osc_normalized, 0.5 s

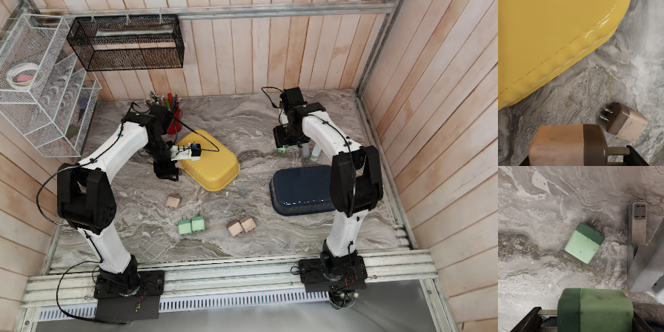R 410 -212 121, 35 6 -93, 15 -99 -1, 62. L 326 172 110, 0 -15 -99, -99 -15 2, 62. Camera -188 -47 948, 52 -3 -85, -7 -100 -1

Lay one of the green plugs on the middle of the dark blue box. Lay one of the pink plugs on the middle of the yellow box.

[-0.388, -0.116, 0.022, 0.001, 0.007, -0.036, 0.53, 0.203, -0.236, 0.070, 0.004, -0.017, 0.302, 0.54]
